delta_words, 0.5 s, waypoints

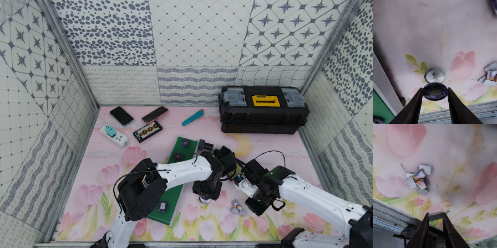R 266 825 264, 1 100 -1, 76 0 65, 22. L 81 839 320, 0 100 0, 94 0 -33, 43. Camera 887, 0 77 64, 100 0 0

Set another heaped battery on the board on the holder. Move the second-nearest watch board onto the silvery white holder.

R right 0 close 4 L right 2 down 29 away 1 tipleft 1 close 11
